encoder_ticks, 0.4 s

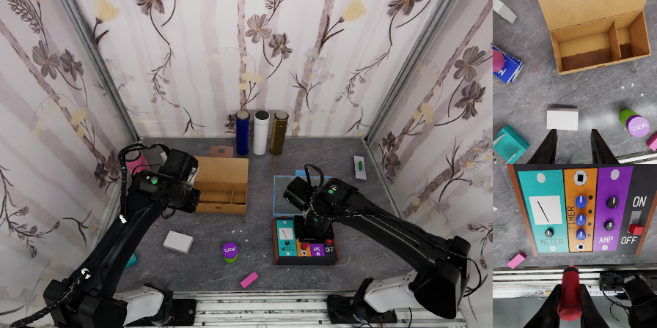R joints 45 82 75 -82 -2 48, 162 -132 172, -3 2 -100, -5 -100 -2, 19. L joints -18 73 75 -70 -3 -3, 268 228 219, 39 -5 -92, -26 -97 -6, 35. Camera -116 62 882, 62 -2 -78, -1 -100 1
2560,2981,2903,1110,2029,2597,19,1842,2876,2902,1252,2011,2012,35

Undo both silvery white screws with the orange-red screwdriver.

2563,2964,2879,1110,2048,2592,8,1889,2910,2932,1162,2064,2044,35
